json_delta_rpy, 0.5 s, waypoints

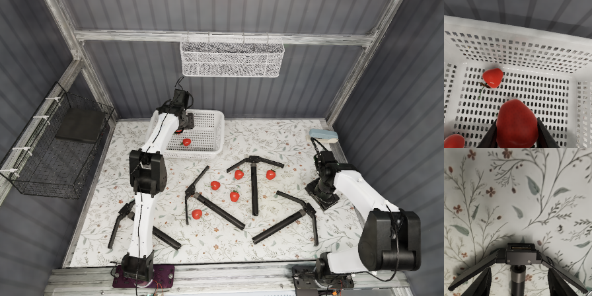R 253 -330 85, 7 -15 -99, -88 -48 1, 57. L 599 214 132, 55 -1 -83, 9 -99 7, 36. Camera -122 60 912, 60 -2 -80, 0 -100 2

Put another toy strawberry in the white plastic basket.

{"right": {"position": {"x": 0.0, "y": 0.5, "z": -0.3}, "rotation": {"roll": 0.0, "pitch": -0.1, "yaw": -0.1}, "grip": 0.63}, "left": {"position": {"x": 44.0, "y": -20.6, "z": -67.3}, "rotation": {"roll": 0.1, "pitch": -5.7, "yaw": -4.0}, "grip": 0.33}}
